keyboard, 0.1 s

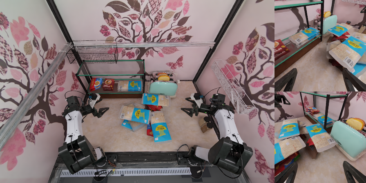R 322 639 416, -78 36 52, 55 -2 84, 92. L -240 646 422, 72 36 60, 64 -1 -77, 92. Camera 883, -1 77 64, 100 1 0

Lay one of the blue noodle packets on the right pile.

-
